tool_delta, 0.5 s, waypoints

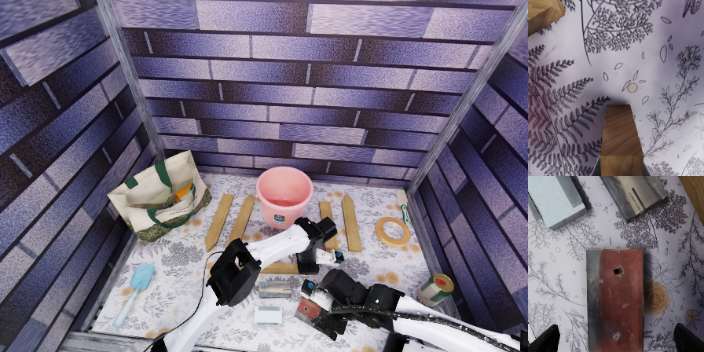R 177 814 239, -34 92 20, 50 0 86, 87. L 157 857 388, 13 99 -1, -2 -1 -100, 18. Camera 885, 0 71 70, 100 -1 0

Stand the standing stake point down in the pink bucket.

R498496486500499500501 L499501438508513492482
